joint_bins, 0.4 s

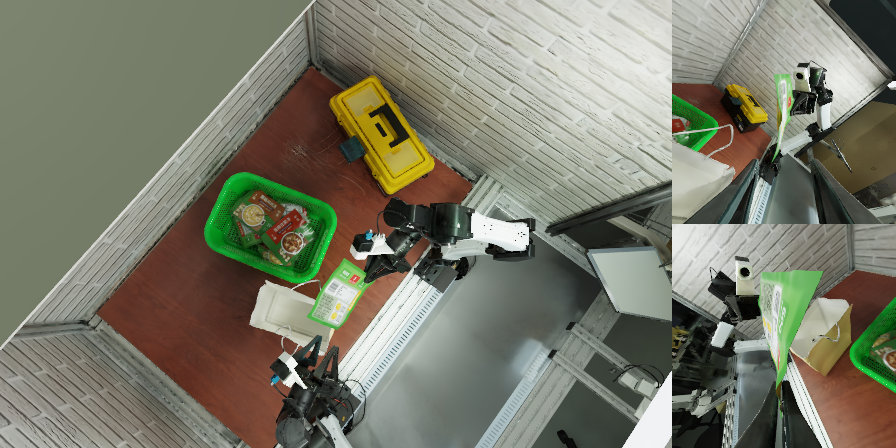R joints 33 66 95 -65 -47 8, 148 -65 422, 7 92 -39, 79 -30 -54, 3. L joints -11 35 53 -12 66 -47, 129 117 416, 22 -97 3, -73 -15 67, 53. Camera 171 26 1443, 11 -14 -98, -78 -62 0

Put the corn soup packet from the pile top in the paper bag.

128 128 128 129 127 128 0 110 142 138 118 114 137 152
